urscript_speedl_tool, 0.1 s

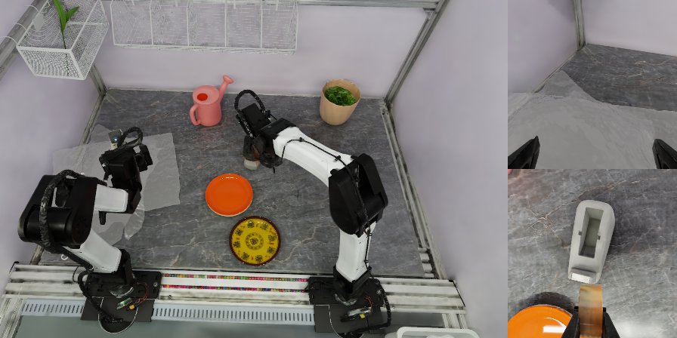R 33 784 559, -7 89 46, 99 10 -5, 17. L -384 803 575, -37 31 88, 92 4 38, 92. Camera 901, 2 84 54, 100 -3 0

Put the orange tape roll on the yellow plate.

speedl(in_tool([-0.214, -0.029, -0.033, 0.82, -0.76, -0.32]), a=5) # right
rq_move(227) # right
speedl(in_tool([0.000, 0.000, 0.000, 0.00, 0.00, 0.00]), a=5) # left
rq_move(0) # left
